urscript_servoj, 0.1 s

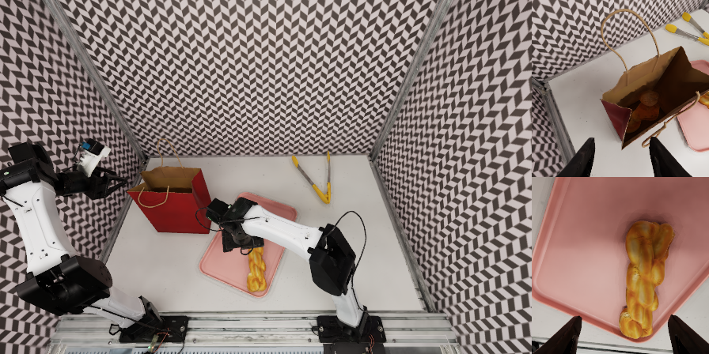R joints 59 113 101 -71 6 50, 227 28 114, 13 2 -99, 14 -99 -1, 82. L joints 35 92 110 -82 46 56, 340 391 335, 66 -41 -63, -53 -85 -1, 49. Camera -104 -58 878, 63 1 -78, 0 -100 -2
servoj([1.0219, 1.9761, 1.7567, -1.2475, 0.1020, 0.8645]) # right
rq_move(32) # right
servoj([0.6024, 1.5999, 1.9233, -1.4275, 0.8090, 0.9780]) # left
rq_move(122) # left

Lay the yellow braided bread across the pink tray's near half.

servoj([1.0026, 1.9413, 1.6746, -1.2629, 0.0612, 0.9036]) # right
rq_move(33) # right
rq_move(119) # left
